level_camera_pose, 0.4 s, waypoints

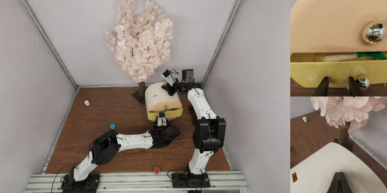R 101 625 602, -67 51 54, 61 -3 79, 0. L 77 747 448, -3 26 97, 100 -3 4, 34. Camera 890, -2 77 64, 100 3 0
R525656401433551554561497579000 L519687362497526597600497504034

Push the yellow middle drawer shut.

R526659400434554552562501579000 L516688366488524596599501512033
